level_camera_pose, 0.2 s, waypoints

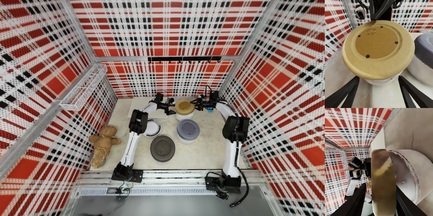R 259 645 573, -86 40 32, 38 92 -11, 52. L 109 700 566, 93 37 -1, -1 0 -100, 85. Camera 796, 0 77 64, 100 1 0
R565661393414540532538592489052 L527675391593537499499500400085

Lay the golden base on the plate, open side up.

R564659390410535526533594490052 L528674391593535498498500400086
